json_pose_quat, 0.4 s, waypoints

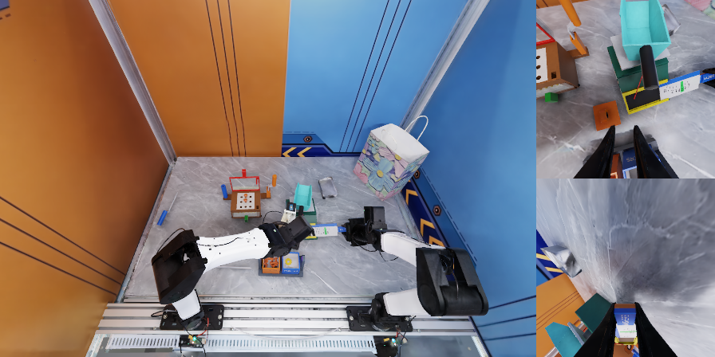R 314 -256 36, 53 27 -80, -82 -6 -57, 21. L 260 -13 121, 62 -17 -77, -26 -97 0, 23. Camera -124 54 879, 64 1 -76, 1 -100 0
{"right": {"position": [0.314, -0.256, 0.036], "rotation": [0.294, -0.717, 0.621, -0.119], "gripper": 0.021}, "left": {"position": [0.260, -0.013, 0.121], "rotation": [0.047, 0.931, -0.123, 0.339], "gripper": 0.023}}

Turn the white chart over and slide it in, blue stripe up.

{"right": {"position": [0.314, -0.243, 0.036], "rotation": [0.298, -0.716, 0.620, -0.117], "gripper": 0.018}, "left": {"gripper": 0.024}}
